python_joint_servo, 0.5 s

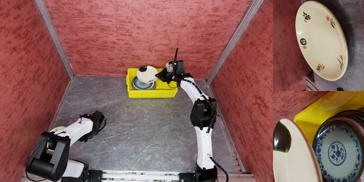R joints 10 137 125 -26 -32 42, 608 -105 175, 55 63 -54, 0 -65 -76, 5. L joints -13 81 39 -58 -52 -12, 194 394 90, 8 79 -61, -8 -60 -79, 29. Camera -114 56 883, 63 -2 -78, 2 -100 4
right.servo_j([0.168, 2.392, 2.183, -0.460, -0.565, 0.739])
right.gripper.move(0.005)
left.servo_j([-0.235, 1.408, 0.672, -1.008, -0.901, -0.212])
left.gripper.move(0.029)

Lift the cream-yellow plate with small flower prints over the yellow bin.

right.servo_j([0.177, 2.609, 2.374, -0.458, -0.605, 0.653])
right.gripper.move(0.000)
left.servo_j([-0.185, 1.568, 0.525, -0.641, -0.901, -0.141])
left.gripper.move(0.028)
